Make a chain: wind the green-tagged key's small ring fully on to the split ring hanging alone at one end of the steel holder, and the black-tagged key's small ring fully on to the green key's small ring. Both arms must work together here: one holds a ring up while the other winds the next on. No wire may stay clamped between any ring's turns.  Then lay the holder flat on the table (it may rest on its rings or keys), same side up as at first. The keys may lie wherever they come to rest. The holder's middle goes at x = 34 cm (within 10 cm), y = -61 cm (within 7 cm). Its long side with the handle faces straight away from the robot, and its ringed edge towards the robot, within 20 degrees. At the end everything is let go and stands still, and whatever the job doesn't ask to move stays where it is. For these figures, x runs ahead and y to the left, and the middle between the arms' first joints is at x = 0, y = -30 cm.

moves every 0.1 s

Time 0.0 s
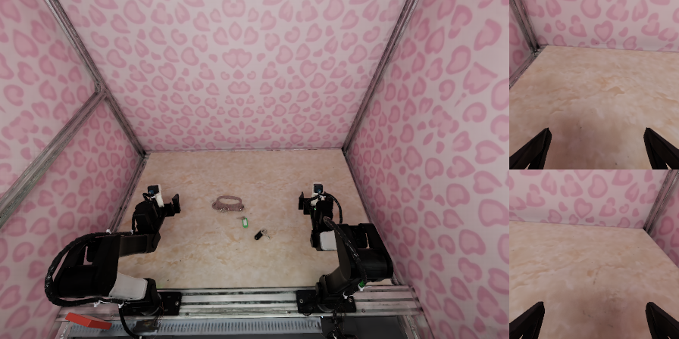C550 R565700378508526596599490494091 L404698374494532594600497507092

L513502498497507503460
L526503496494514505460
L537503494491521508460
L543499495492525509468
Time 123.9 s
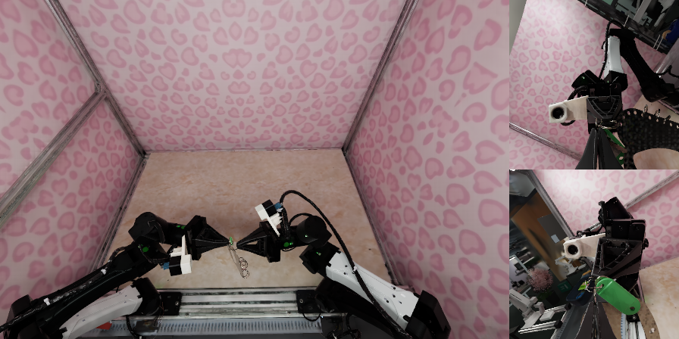C550 R489641299403485479474553581001 L482636302597486479503587451002

R499503486498490501499 L499503485499508498499
R499503486498490501499 L499503485499508498499
R499504486498490501499 L500503486499508498499
R499505487498491500499 L500504486499508498499
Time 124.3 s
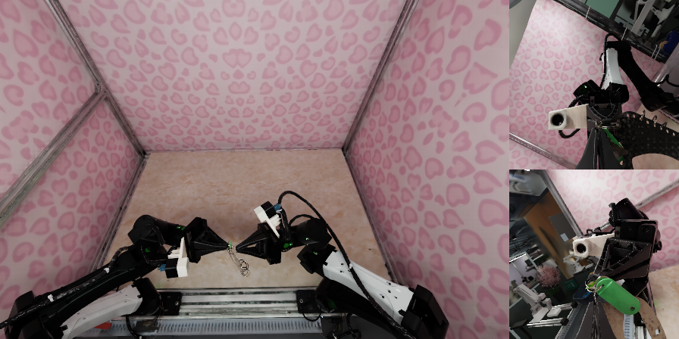C550 R489640296406481471466551579001 L482634298594482472503587451002

R499506489498492499499 L500506489499506499499
R499507493497494498499 L499507493499504500499
R498509495497496497499 L499508495
R499509496497497497499 L500509496
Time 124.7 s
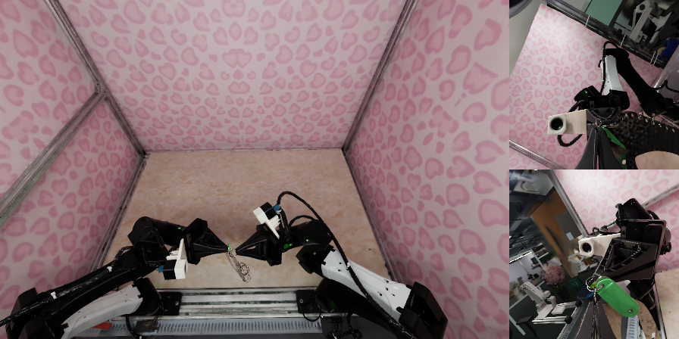C550 R489639294407479468462550578001 L482633297593480469502588452002

R499510497497497497499 L500509497
R499510498497497497499 L500509498
R499508498498498497499 L500507499
R499505499 L500504499
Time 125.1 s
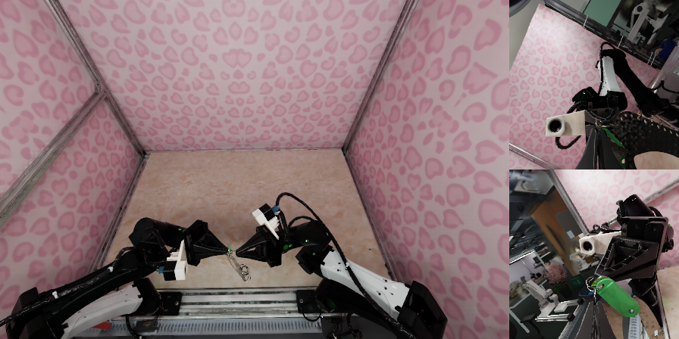C550 R489641293408480467461552576001 L482635296593481468501587451002

R499503500 L501502500
R499503500
R499502501
R499502501
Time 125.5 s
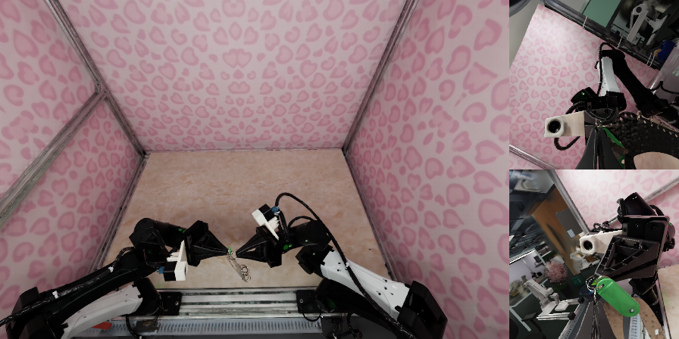C550 R489641293408481466461552576001 L482635296593481468501587451002

R499502501
R499501501
R499501501
R499501501
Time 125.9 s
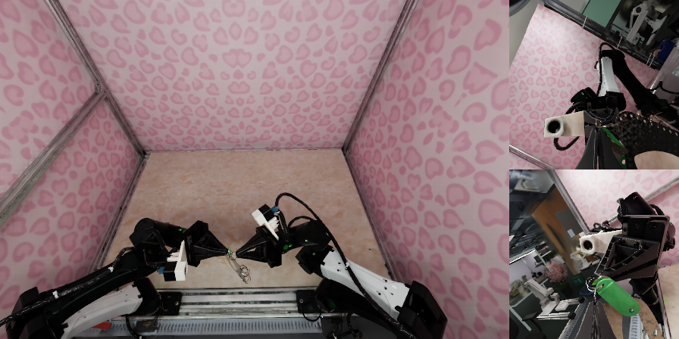C550 R489641293408481466461552576001 L482636296593481467500587451002

R499501501
R499501501
R499501501
R499501502
R499501502
R499501501 L500501502
R500500500 L499501503
L499501503
L499500503
L499500503
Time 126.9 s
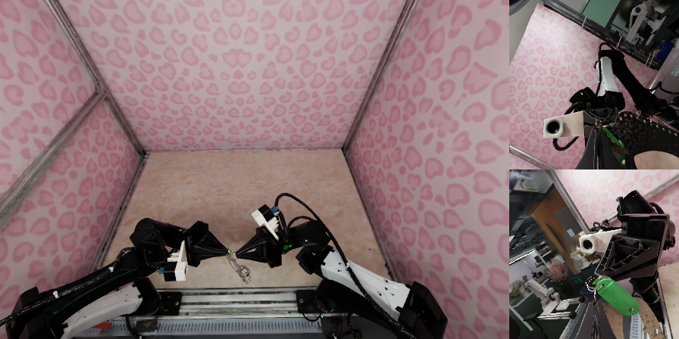C550 R489641293408482466462553575001 L482636295593481467500587451002

L499499503
L499499503
L499499503
L499499503
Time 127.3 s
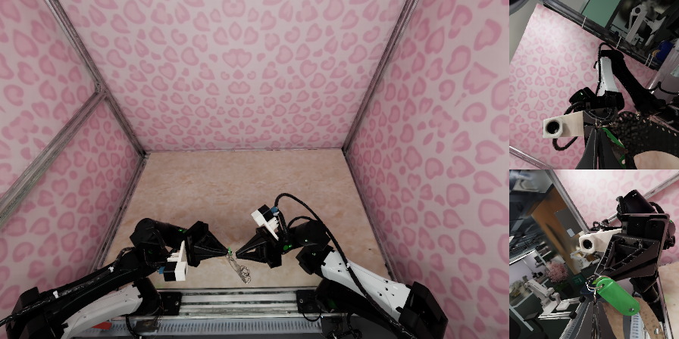C550 R489642293408482466462554575001 L482636295593482467500587450002

L499499503
L500499503
L500498502
R501498500 L500498502
R501498500 L500498501
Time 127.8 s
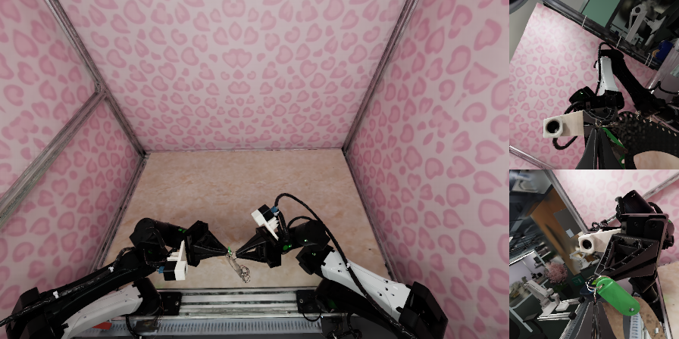C550 R489642293407482467462554575001 L482636296593482467500587450002

R501498499
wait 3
L500499501
R500499498 L500500502
hold
hold
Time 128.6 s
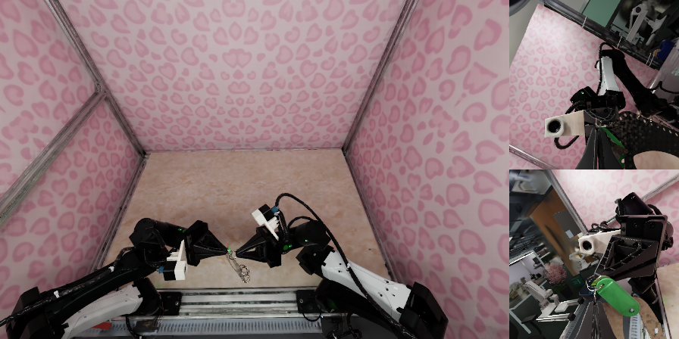C550 R489641293407481468463553576001 L482636296593481467500587451002

hold
hold
hold
R500500498 L501501501
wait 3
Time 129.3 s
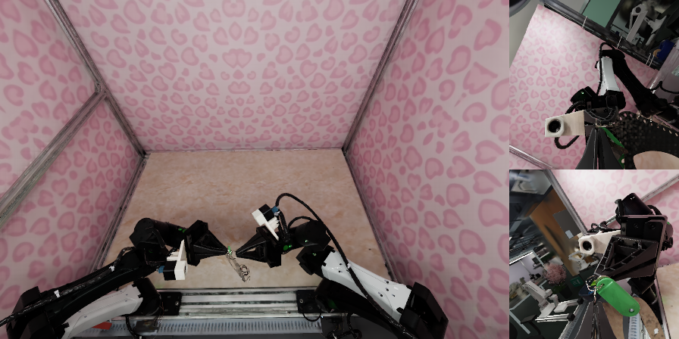C550 R489641293407481468463553576002 L482636296593481467500587451002

hold
hold
hold
hold
hold
hold
hold
R500499499
L500501501
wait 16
R501498500
R501498500
hold
L500500500500500500514
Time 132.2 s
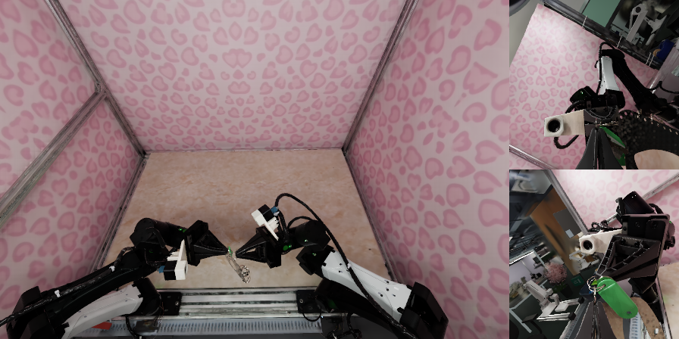C550 R489641293407482467463554576001 L482636296593481467500587451003

L500500500500500500509
L500500500500500500505
hold
hold
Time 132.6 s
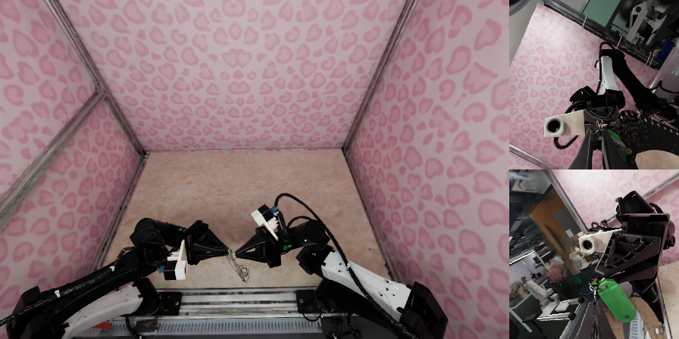C550 R489642293407482467463554576001 L482636296593481467500587451010

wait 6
L498501500
L496503500
L494503500
L493502500
R500501503501502499499 L494503503496496503500
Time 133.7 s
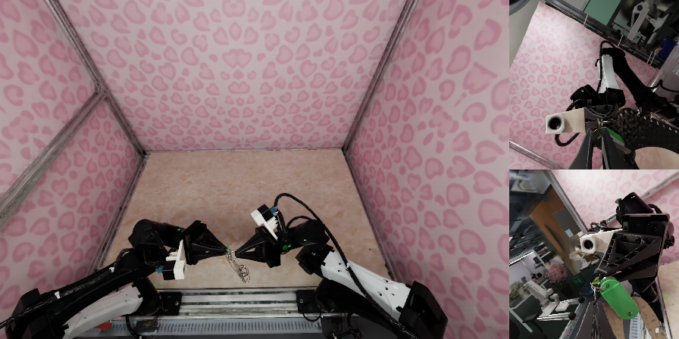C550 R489642293407482467463554575001 L481637297593481469501587450010

R500502507501505498499 L495505504492491505500
R500503510502507496499 L497507507488486508500
R501504513502509496499 L500511513485483510500
R500505514502511495499 L504516518483481513500
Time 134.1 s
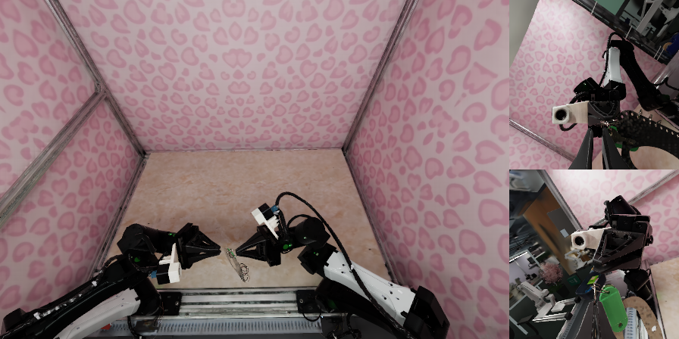C550 R489642295405486471468554578001 L477636297597481482505582444010

R499507515502511495499 L505516519482480514500
R499507516502511495499 L505513519483480513500
R499507516503511495499 L503511518484480513500
R500507516503511494499 L502510518485480513500
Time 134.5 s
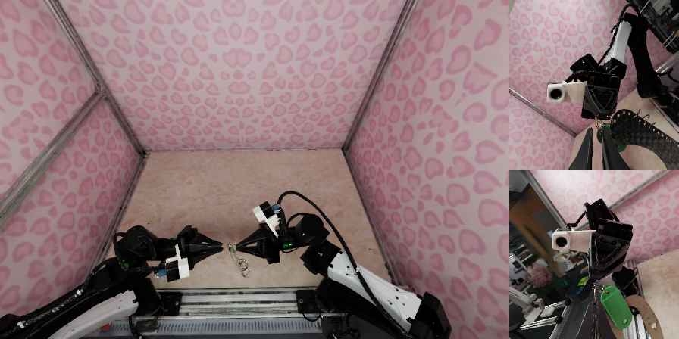C550 R489644298403490478476555580001 L478638299599489499507574433010

R500506515503511495499 L502508518485480513500
R501506515503511495499 L501506517485480513500
R501507515503511495499 L500505517485480512500
R501506514504510495499 L500505517486480512500
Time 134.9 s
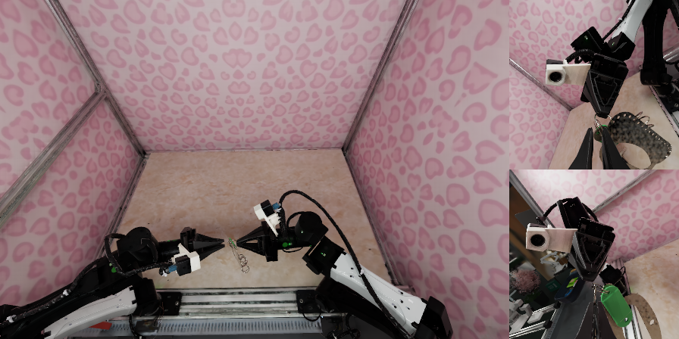C550 R489646302401495487487555583001 L479640302598503517512564424010

R501504513504510495499 L501506517487481512500
R501502510504508497499 L501505515489485510500
R501502510504507497499 L500503514490485509500
R501502510504507497499 L500501513490486508500
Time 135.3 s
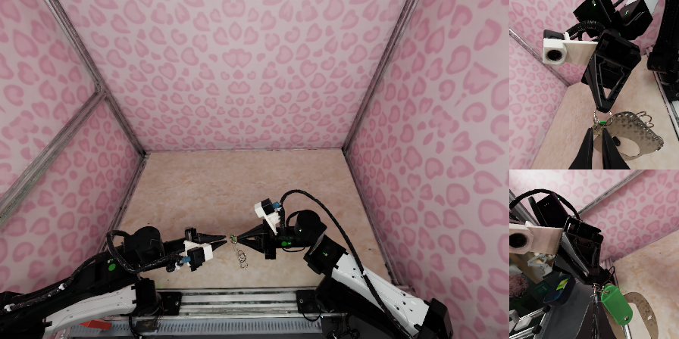C550 R489648306400501496497554584001 L479643306592519533518556419010

R501500508504506497499 L500497509492488506500
R501499505504504499499 L499495507495492503500
R501498502503503500499 L499495503497496501500
R501497501503501500499 L500494501
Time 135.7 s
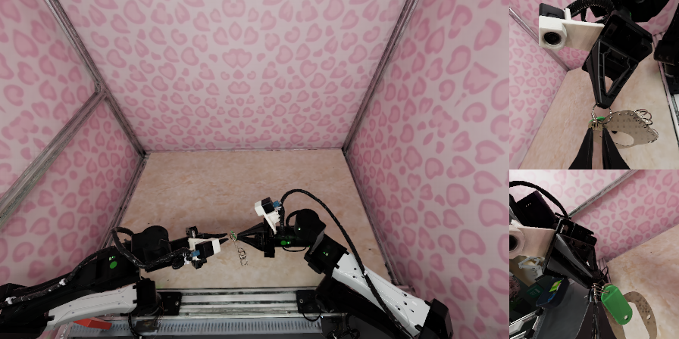C550 R489648308400503501503553585001 L479646309587528540522552417010

R501497500503501501499 L501490499
R501496499503500501499 L502488498501501497500
R501495499503500501499 L502489498501501497500
R501496499 L502493498
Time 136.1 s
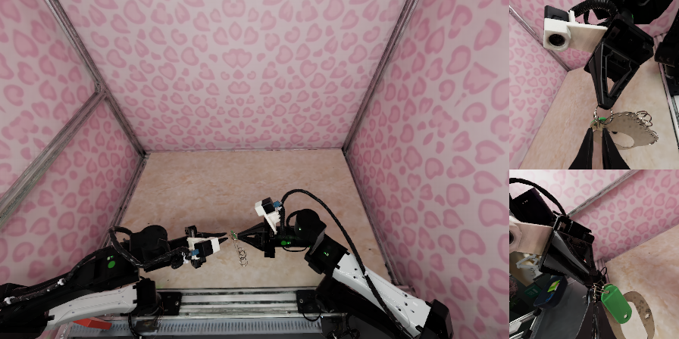C550 R489648308400503502503551586001 L479644309587527540522551417010

R501497499 L502495499
L501496499
L501497499
L501498499
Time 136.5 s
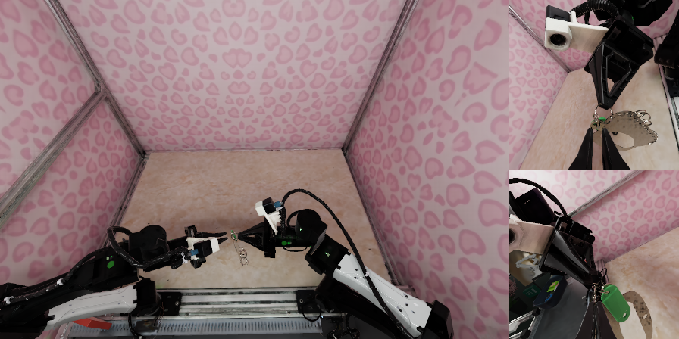C550 R489647308400503502503550586001 L479643308588526540522551417010

L501498500
L501498500
hold
hold
hold
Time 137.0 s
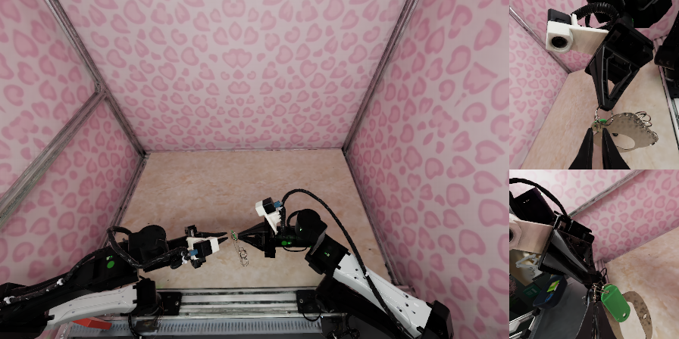C550 R489648308400503502503550586001 L480643308588525540523551417010

hold
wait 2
L500501500500500498500
L500502500501500496500
L501504501501500495500
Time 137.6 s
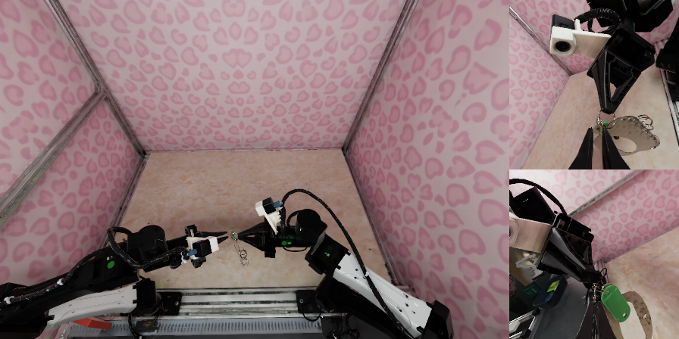C550 R489648308400503502503550586001 L480642309589523540524551418010

L501508501502500495500
L501508502502500495500
L500506502502500494500
L502505503502500495500
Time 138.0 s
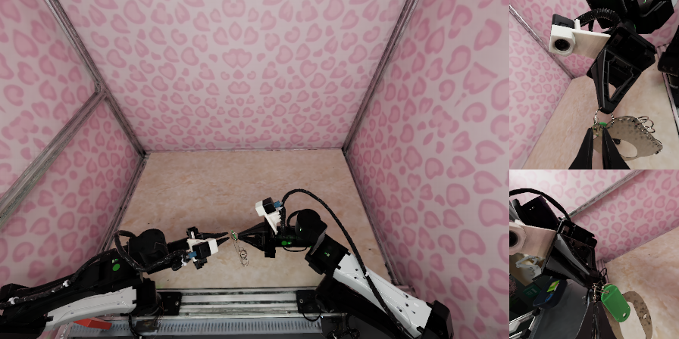C550 R489648308400503502503550586001 L480643309590518541527552419010

L505504503501501496500
L505504503
L503505502
L502507501
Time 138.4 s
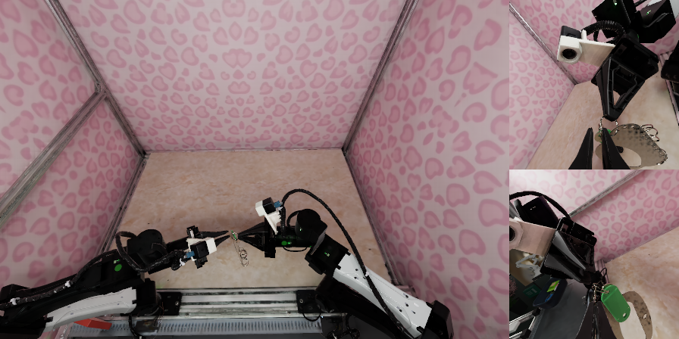C550 R489648308400503502503550586001 L481641309591512541529552420010

L501510501
L501511501
L500512501
L500510501
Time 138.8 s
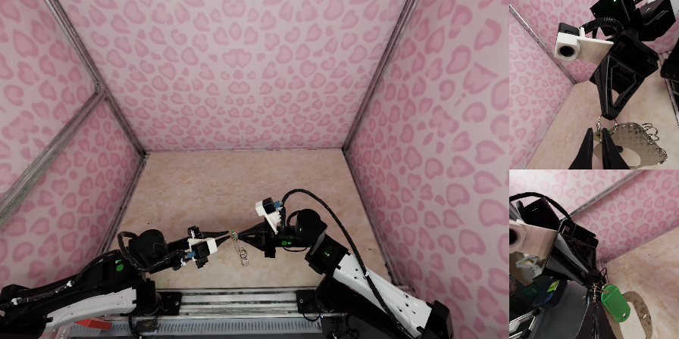C550 R489648308400503502503550586001 L481643309591513540529552419010

L500506500
L500502500
hold
hold
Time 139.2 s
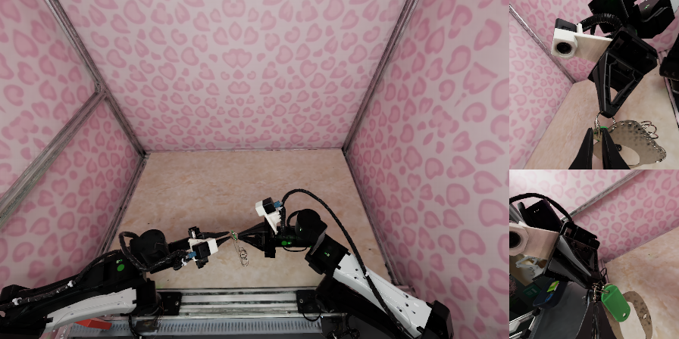C550 R489648308400503502503550586001 L481644309591513540528551419010

L500501500500500500495
L500501500500500500495
hold
hold
